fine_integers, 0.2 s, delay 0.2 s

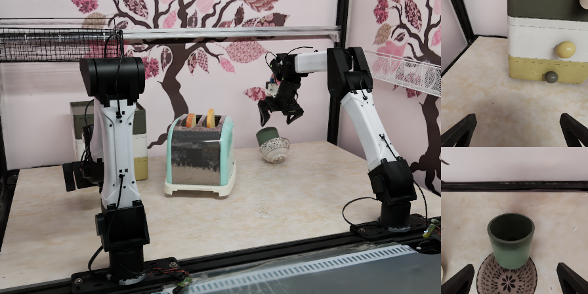R 577 -286 130, 53 0 -85, -2 -100 -1, 94. L 389 329 81, 92 6 -38, 8 -100 3, 94. Camera -784 407 488, 90 -33 -28, -34 -94 0
57704,-28628,12955,-30169,259,-8728,9373,38859,32890,8139,-25900,-1363,-17420,9412

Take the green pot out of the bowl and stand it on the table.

58097,-28457,12487,-30214,334,-8711,9373,38865,32891,8151,-25896,-1362,-17425,9412
